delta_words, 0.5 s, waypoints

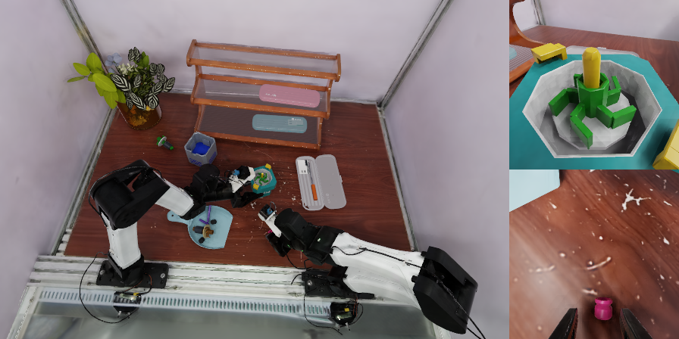R 78 853 272, -42 82 39, 69 1 73, 34. L 26 805 411, 92 28 27, 29 0 -96, 58. Camera 883, 2 86 51, 100 -2 0

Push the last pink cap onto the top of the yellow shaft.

R left 1 down 22 away 5 cw 1 tipright 1 open 1 L tipaway 0 close 41
